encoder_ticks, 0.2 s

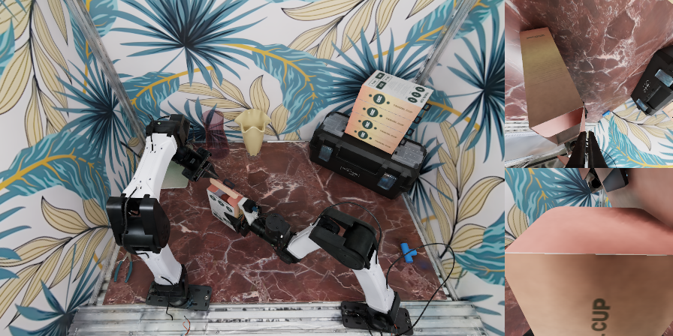R joints 59 126 51 76 0 -2, 270 166 114, 51 86 -2, 86 -51 0, 56. L joints 3 96 97 -84 36 -52, 323 227 231, 10 -56 -82, 79 -46 41, 2. Camera -135 55 883, 61 6 -79, 10 -100 0
2723,3479,2633,2908,2051,2022,56,2085,3143,3147,1091,2458,1458,2

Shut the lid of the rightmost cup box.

2722,3480,2633,2908,2056,2024,55,2056,3118,3132,1088,2364,1420,2
